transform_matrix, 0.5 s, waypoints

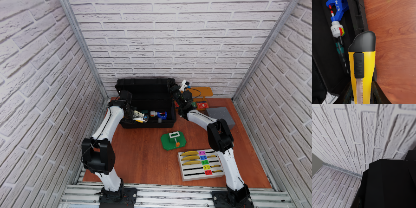R 610 28 311, 81 50 30, 33 3 -94, 7. L 400 248 183, 35 -17 -92, -91 19 -38, 29. Camera -91 82 894, 65 3 -76, 3 -100 -2
right matrix: 0.480 0.330 0.813 0.610 -0.866 0.029 0.500 0.028 0.141 -0.943 0.300 0.311; gripper: 0.007
left matrix: -0.240 -0.906 0.349 0.400 -0.967 0.192 -0.168 0.248 0.085 -0.378 -0.922 0.183; gripper: 0.029

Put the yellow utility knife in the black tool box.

right gripper: 0.006
left matrix: -0.316 -0.822 0.473 0.482 -0.947 0.246 -0.206 0.251 0.053 -0.514 -0.856 0.176; gripper: 0.000
